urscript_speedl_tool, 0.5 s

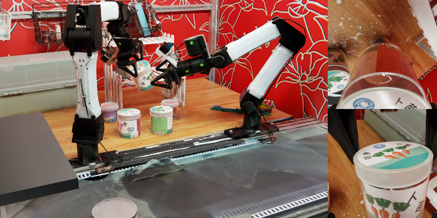R -27 356 1409, -91 31 28, 18 -31 93, 90. L -98 326 1423, 38 87 31, 20 -41 89, 84. Camera 550, 0 33 95, 100 0 0

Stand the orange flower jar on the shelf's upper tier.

speedl(in_tool([0.002, 0.001, -0.002, 0.00, 0.00, -0.01]), a=5) # right
rq_move(0) # right
speedl(in_tool([0.000, 0.001, 0.000, 0.00, 0.00, 0.01]), a=5) # left
rq_move(60) # left
